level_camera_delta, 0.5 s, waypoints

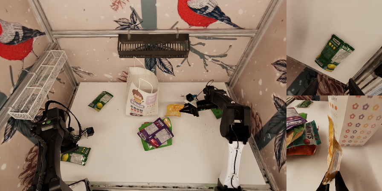R 207 811 561, -90 42 5, 4 -4 100, 11. L -350 751 326, -4 99 15, 40 16 -90, 50. Camera 909, -2 77 64, 100 2 0

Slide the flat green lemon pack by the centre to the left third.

R565494498557518482499 L500500500500500500501
